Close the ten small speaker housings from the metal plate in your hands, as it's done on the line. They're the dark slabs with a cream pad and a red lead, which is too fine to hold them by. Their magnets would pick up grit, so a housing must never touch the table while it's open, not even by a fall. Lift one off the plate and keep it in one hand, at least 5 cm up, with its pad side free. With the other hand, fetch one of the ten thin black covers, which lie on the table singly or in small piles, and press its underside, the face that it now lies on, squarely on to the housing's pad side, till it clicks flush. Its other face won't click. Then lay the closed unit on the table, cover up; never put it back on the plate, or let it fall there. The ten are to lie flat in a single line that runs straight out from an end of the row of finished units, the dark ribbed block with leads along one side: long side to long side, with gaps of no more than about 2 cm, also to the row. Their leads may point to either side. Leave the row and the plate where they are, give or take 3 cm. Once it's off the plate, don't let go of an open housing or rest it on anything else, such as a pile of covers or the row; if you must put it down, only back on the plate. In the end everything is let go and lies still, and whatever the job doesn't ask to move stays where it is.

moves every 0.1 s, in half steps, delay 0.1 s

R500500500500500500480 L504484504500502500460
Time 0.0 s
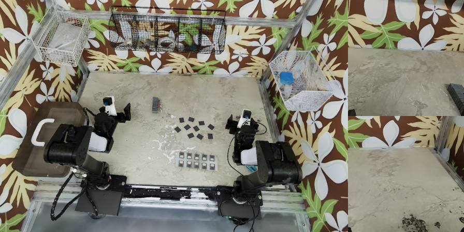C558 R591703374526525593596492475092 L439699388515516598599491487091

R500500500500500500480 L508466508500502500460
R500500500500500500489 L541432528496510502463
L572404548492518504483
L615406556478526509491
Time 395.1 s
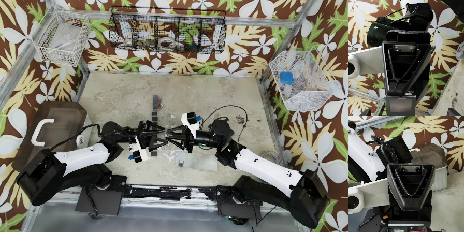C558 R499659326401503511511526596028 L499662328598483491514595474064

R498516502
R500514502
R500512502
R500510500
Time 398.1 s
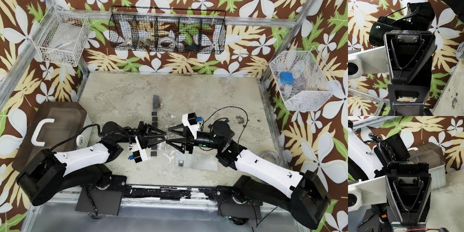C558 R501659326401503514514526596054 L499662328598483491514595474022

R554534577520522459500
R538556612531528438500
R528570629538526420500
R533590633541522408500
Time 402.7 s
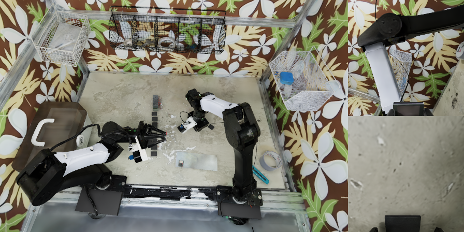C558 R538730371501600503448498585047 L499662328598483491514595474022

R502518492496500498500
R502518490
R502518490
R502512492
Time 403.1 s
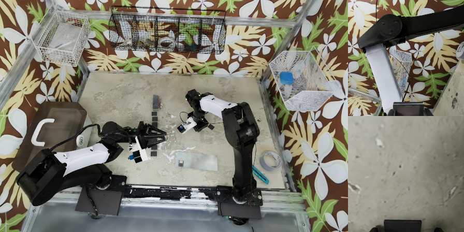C558 R538731371501600502448499585047 L499662328598483491514595474022

R502508494
R502508494
R500508494
R500508494
R502508494
R502508494
R502508494
R502506494
R502506494
R502506494
R502506494498500500484
R504506494498500500484
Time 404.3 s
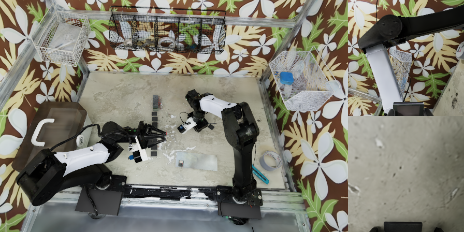C558 R538731371501600502448499585043 L499662328598483491514595474022

R504506492498500500492
R502506492
R502506492
R502506492
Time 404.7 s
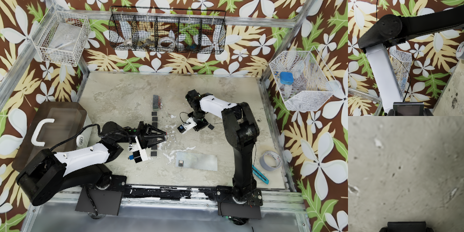C558 R538731371501600502448499585031 L499662328598483491514595474022

R502506492498500500495
R502506492498500500495
R502506494
R502506496
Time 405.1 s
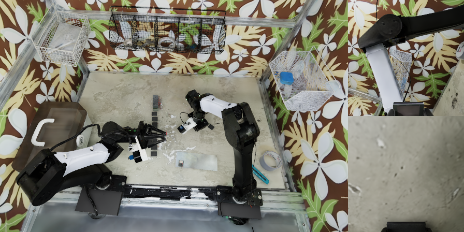C558 R538731370501600502448499585029 L499662328598483491514595474022

R500506496
R500506494
R498492500502500502487
R496478504506500504487
R491436512512502509488
R485394519517504513488
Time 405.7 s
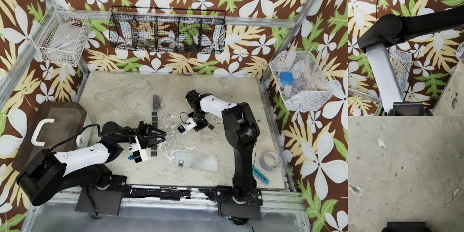C558 R538731370501600502448499585028 L499662328598483491514595474022

R471342511522522531488
R456302504524540549490
R445294487521554569490
R442306471514562579490
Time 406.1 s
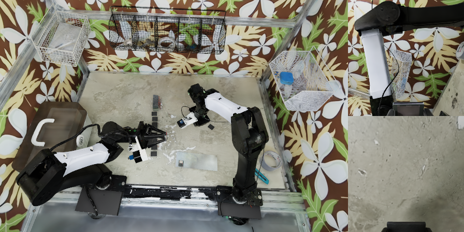C558 R536718371494599509454489588028 L499662328598483491514595474022

R441332451502560588490
R441350439495558592490
R438356431489552599490
R438350429487548605490
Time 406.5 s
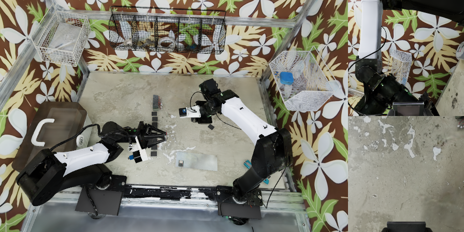C558 R529693362460589522494474596028 L499662328598483491514595474022

R440346417481538609490
R441344407479528611490
R444354391472514612490
R450360376467502610490
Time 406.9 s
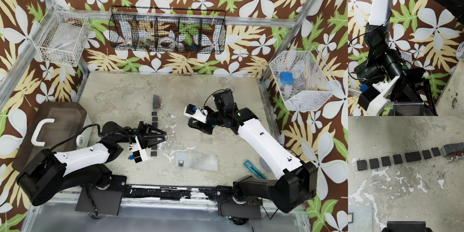C558 R523678348429566526525489596028 L499662328598483491514595474022

R452378372465488600490
R452392372466478590490
R439412409477476565490
R433426447490480545490
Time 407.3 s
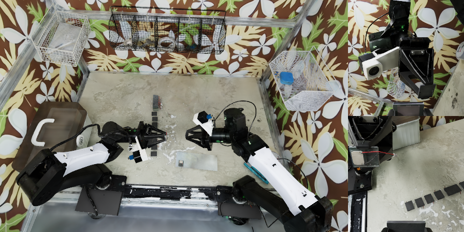C558 R518669329408535517525520595028 L499662328598483491514595474022

R443430483503490530490
R456444498507496522490
R478452505511502517490
R488446503515502515490
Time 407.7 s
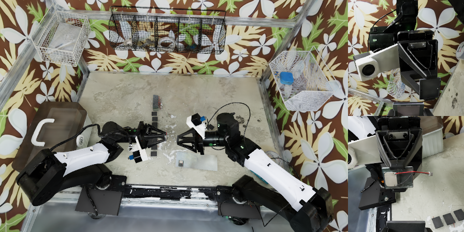C558 R509667324404527507516531594028 L499662328598483491514595474022

R494450502515502515490
R496454498515500513490
R496454498515500511490
R498456498515500511490
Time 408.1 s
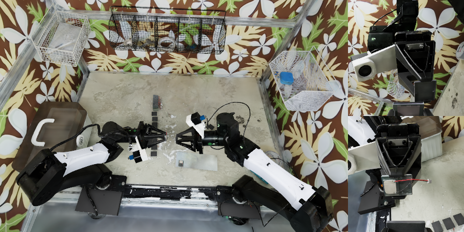C558 R509666325404525509516530594028 L499662328598483491514595474022

R498460496512500509490
R500464498510500509490
R500474500508500506490
R498484502
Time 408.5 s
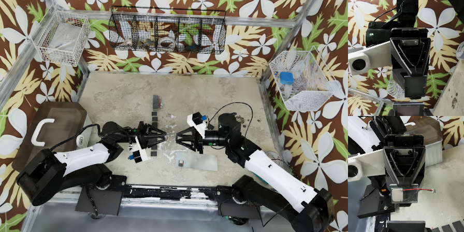C558 R508663325403521510515527595028 L499662328598483491514595474022

R498490502
R500494500
hold
hold
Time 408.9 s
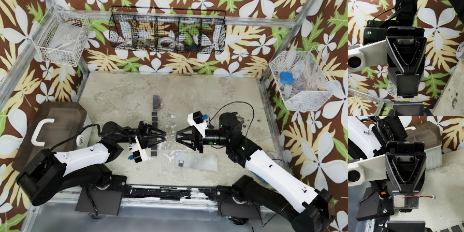C558 R508661325403520510515525596028 L499662328598483491514595474022

hold
R494502500
R486502501
R482502503
R480502505
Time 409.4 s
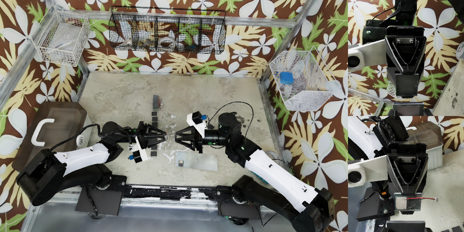C558 R507660324403520509514525596028 L499662328598483491514595474022

R482502507
R482500507
R484500507
R484500509
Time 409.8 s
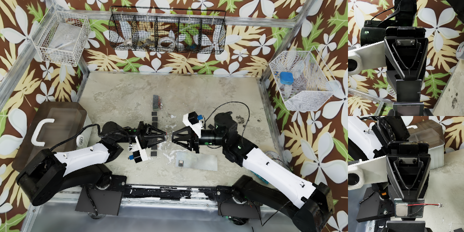C558 R504661324403521509514525596028 L499662328598483491514595474022

R488498507
R488498507
R490498504
R492500504
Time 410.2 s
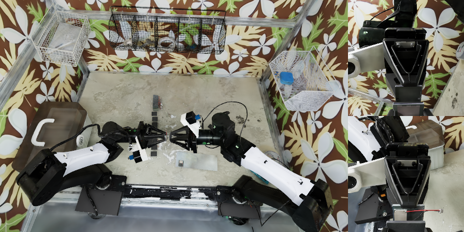C558 R503661325403521509515525596028 L499662328598483491514595474022

R494500504
R496500504
R496502504
R498500504
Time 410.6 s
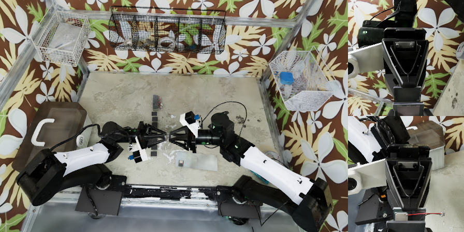C558 R502661325403521509514525596028 L499662328598483491514595474022

R498502504
R498500502
hold
hold
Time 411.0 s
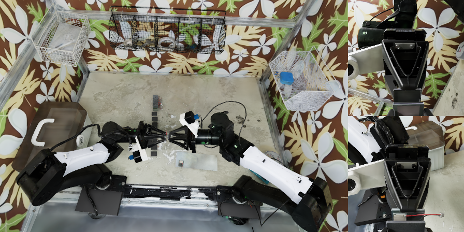C558 R502661325403521509514525596028 L499662328598483491514595474022

hold
R498500500
R498502500
R496502500
R494502500
R494504500
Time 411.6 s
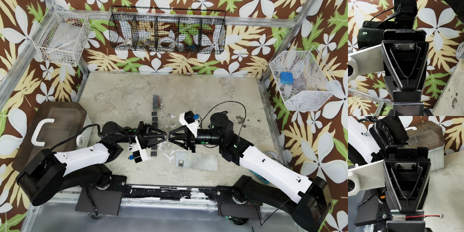C558 R501661325403520509514525596028 L499662328598483491514595474022

R492504502
R492504502
R492504502
R486506501
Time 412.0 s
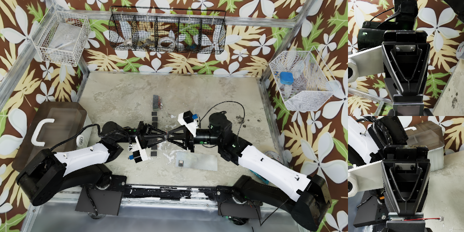C558 R500662326403520510515525596028 L499662328598483491514595474022

R480508499
R474508497
R472510497 L502500496
R474508497 L504498496
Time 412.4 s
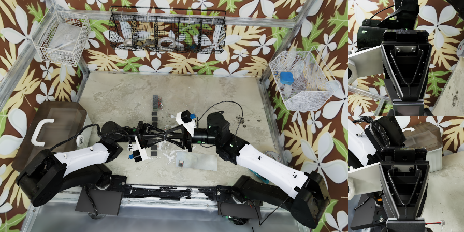C558 R499662327403520511516525596028 L499663329598483493515596474022

R470508495 L506498496
R474502493 L506498496
R476504493 L508500496
R488502491 L510500494
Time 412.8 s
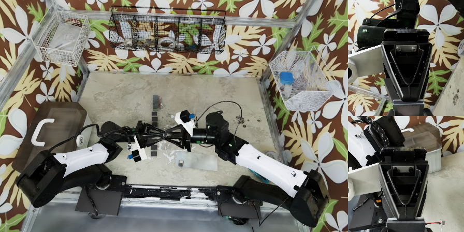C558 R498662327403520512516524596028 L498662329598483493515596475022

R500500490 L510500494
R500500490 L510500494
R496506490 L510500494
R496508492 L510500494
R496508492 L510500494
R496508492 L510500494
R496508492 L510500494
R496508492 L510500494
R496508492 L510500494
R496508492 L510500494
R496508492 L510500494
R496508492 L510500494
R496508492 L510500494
R496508492 L510500494
R496508492 L510500494500504502522
R496508492 L510500494500504502522
R496508494 L510500496500504500516
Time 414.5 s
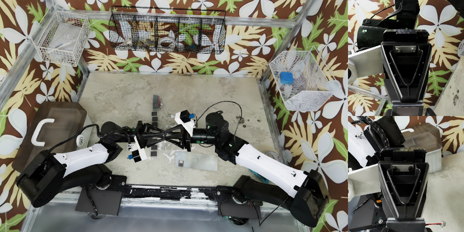C558 R497662327403520511516524596028 L498663328598483492515596475034

R500506498 L504498504
R502504500 L500496506
R502502500 L498490502
R518500497 L498490502
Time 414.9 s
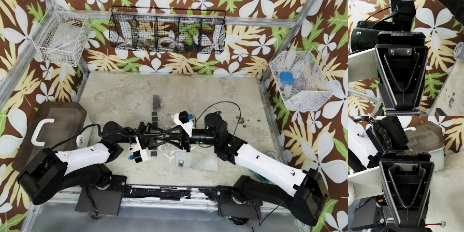C558 R497662326403520510515525596028 L500664328598484491513595473043

R534498496 L498492502
R562494493 L498494502
R582498490
R593504483492498494490 L493490512498496500500
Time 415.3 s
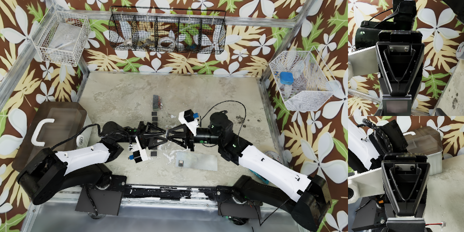C558 R502659327402518512516524596028 L499663328598483491514596475043

R595510479488494493490 L485482523498492500500
R556526493459498482490 L460458550498484498500
R514534507433502473490 L441444569494478500500
R471540517414508466490 L420434576490472502500
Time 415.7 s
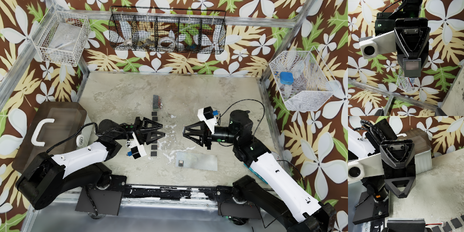C558 R515656328403520516521528594028 L495657334598480499519596480043

R455556526404518459490 L407430567486472505500
R447578525403528449490 L412444546482476507500
R447584525409536440490 L423458532478482509500
R443596521417542434490 L451484514476492509500
